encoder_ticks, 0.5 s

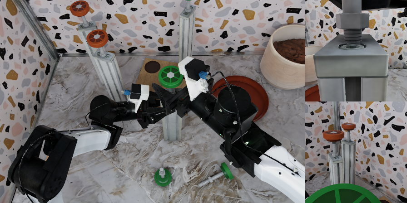R joints 38 82 62 21 -6 0, 362 4 368, 72 70 1, 69 -72 2, 86. L joints -22 112 53 79 64 -17, 350 9 248, 6 -99 16, -100 -7 -2, 30. Camera 0 -10 853, 51 10 -85, 6 -100 -8
2482,2986,2758,2282,1977,2044,86,1799,3317,2646,2952,2777,1854,30

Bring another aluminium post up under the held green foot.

2292,3187,3033,2120,1157,1986,88,1799,3312,2643,2941,2769,1857,0
